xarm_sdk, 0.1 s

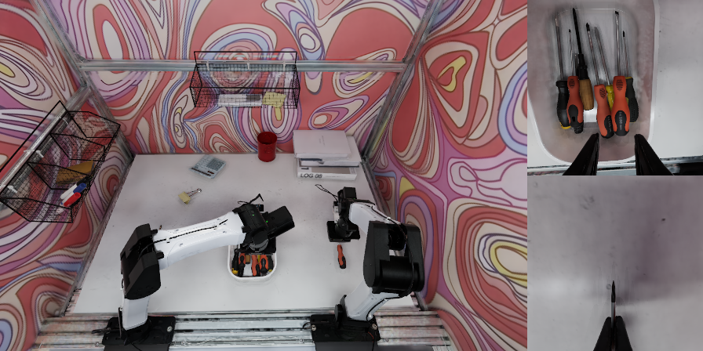R 280 -339 29, 8 -4 -100, -4 -100 4, 2. L 211 -53 125, 24 -3 -97, -3 -100 2, 30. Camera -122 -57 883, 64 -1 -77, -1 -100 0
right.set_servo_cartesian([280.0, -339.2, 28.7, 177.8, -4.5, -2.0])
right.set_gripper_position(22)
left.set_servo_cartesian([211.0, -53.3, 125.1, 178.6, -14.1, -1.1])
left.set_gripper_position(279)

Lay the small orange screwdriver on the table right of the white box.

right.set_servo_cartesian([290.9, -332.7, 19.7, 179.8, -6.9, -0.2])
right.set_gripper_position(0)
left.set_servo_cartesian([211.3, -50.9, 126.2, 180.6, -14.6, 0.5])
left.set_gripper_position(280)
